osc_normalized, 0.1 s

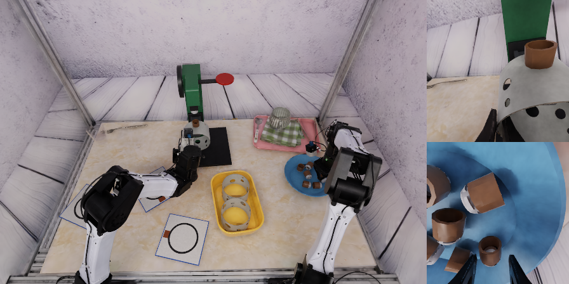R 394 -487 41, -2 -6 -100, 44 -90 5, 35. L 497 65 149, 98 15 -16, 12 -98 -18, 5. Camera -133 -49 875, 65 0 -76, -2 -100 -2

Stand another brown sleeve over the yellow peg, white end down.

[0.008, -0.002, -0.031, -0.010, -0.017, 0.001, 0.20, -0.003, 0.005, 0.026, -0.005, -0.004, 0.000, 1.00]
